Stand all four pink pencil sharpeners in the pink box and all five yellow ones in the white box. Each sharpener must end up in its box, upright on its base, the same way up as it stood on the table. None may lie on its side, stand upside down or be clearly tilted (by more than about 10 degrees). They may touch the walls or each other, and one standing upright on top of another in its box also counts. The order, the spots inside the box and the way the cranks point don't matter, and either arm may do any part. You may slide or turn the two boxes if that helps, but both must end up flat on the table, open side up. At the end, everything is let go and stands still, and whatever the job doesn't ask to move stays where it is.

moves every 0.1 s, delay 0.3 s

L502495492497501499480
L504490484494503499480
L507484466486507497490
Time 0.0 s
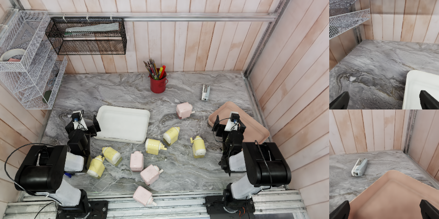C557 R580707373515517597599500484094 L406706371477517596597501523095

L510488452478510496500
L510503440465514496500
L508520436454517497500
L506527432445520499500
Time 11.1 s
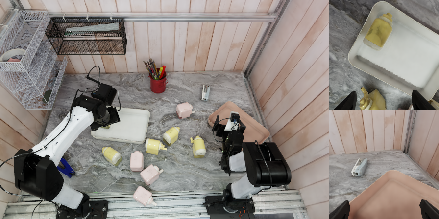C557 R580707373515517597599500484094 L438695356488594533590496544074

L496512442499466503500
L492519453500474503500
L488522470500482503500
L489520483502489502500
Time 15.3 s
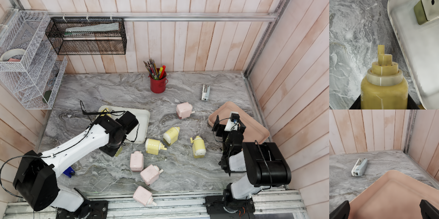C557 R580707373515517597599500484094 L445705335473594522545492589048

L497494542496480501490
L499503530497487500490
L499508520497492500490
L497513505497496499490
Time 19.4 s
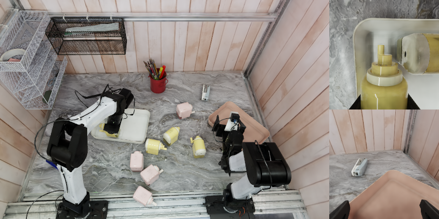C557 R580707373515517597599500484094 L439717360467594508511496599048

L502512496
L501507497
L500502499
hold
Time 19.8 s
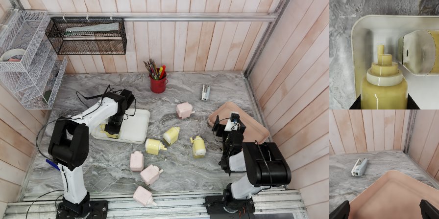C557 R580707373515517597599500484094 L440719360467594507511497599048

hold
L500501500500500500520
L500501500500500500520
L500501500500500500518
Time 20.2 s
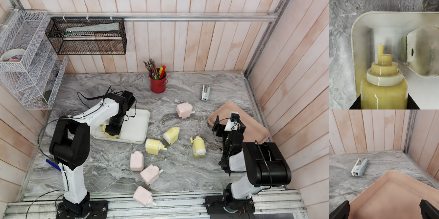C557 R580707373515517597599500484094 L440720359466594506511498599048

hold
hold
hold
L502491499500503500500
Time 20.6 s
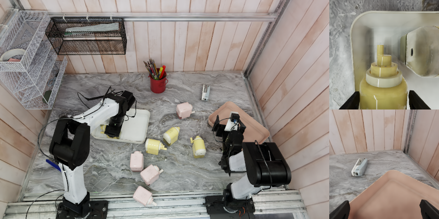C557 R580707373515517597599500484094 L440720359466594506511498599066

L504483499500506500500
L511468496500517499500
L517453494500526498500
L529446496502536497509
L538446498502542496509
L543459500500546496505
L544470502498548497500
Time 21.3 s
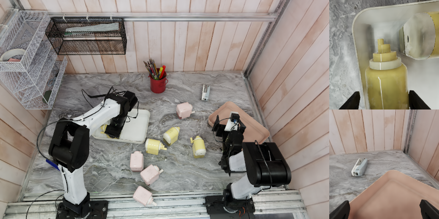C557 R580707373515517597599500484094 L443716358467594509526500597068

L544477504498549498500
L546478506499550497500
L549481508499551497500
L550483510499552497500
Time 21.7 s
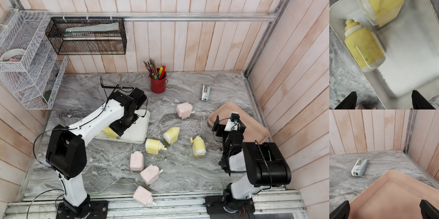C557 R580707373515517597599500484094 L456706357477595520564499577074

L551487511499553498500
L552491509498553498500
L552491508498553499500
L553490506499553499500
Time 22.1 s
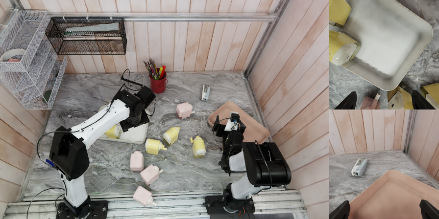C557 R580707373515517597599500484094 L468701359490596525592499538074

L554490503499553499500
L554491500498552500500
L555493497498551500500
L556495493498549500500
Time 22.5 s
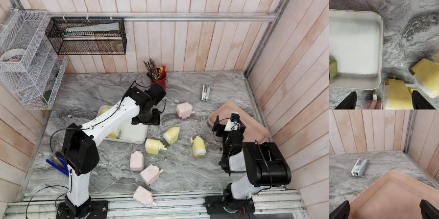C557 R580707373515517597599500484094 L483700362503597523599500490074

L547502484498543501500
L538507477498537501500
L522511477498527501500
L514512483500519499500
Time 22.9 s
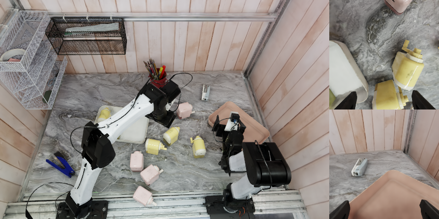C557 R580707373515517597599500484094 L498700364510598518587500450074

L508509493501511498500
L506499500502506496500
L511483506505504492500
L511481506505503492500
